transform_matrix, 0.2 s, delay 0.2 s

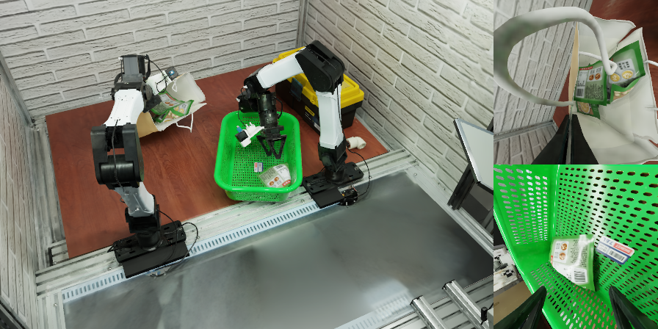R 132 -149 77, -58 10 -81, 80 -9 -59, 85. L 366 176 257, 76 -28 -58, -64 -31 -70, 2. Camera -738 326 1025, 64 -28 -71, -40 -92 0
right matrix: 0.130 0.803 -0.582 0.132 0.991 -0.089 0.100 -0.149 0.028 -0.590 -0.807 0.077; gripper: 0.085
left matrix: -0.015 -0.645 0.764 0.366 -0.907 -0.313 -0.282 0.176 0.421 -0.697 -0.580 0.257; gripper: 0.002

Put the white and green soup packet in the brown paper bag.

right matrix: 0.127 0.734 -0.667 0.118 0.992 -0.099 0.080 -0.153 -0.007 -0.672 -0.740 0.083; gripper: 0.086
left gripper: 0.000
